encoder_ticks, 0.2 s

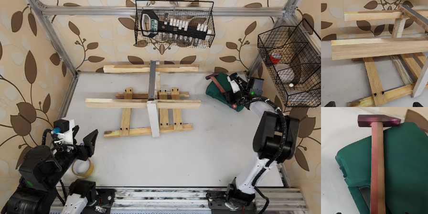R joints -14 111 74 -8 -24 -29, 508 -357 110, 74 24 -63, 39 -92 9, 53. L joints -9 18 51 -51 4 -3, 170 260 315, 93 -25 -28, -24 -97 7, 68. Camera -98 -1 873, 55 1 -83, 2 -100 0
1893,3307,2895,1962,1777,1717,53,1946,2249,2627,1472,2098,2014,68

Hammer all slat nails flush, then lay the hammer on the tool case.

1890,3309,2893,1972,1781,1719,52,1946,2249,2627,1472,2098,2014,68
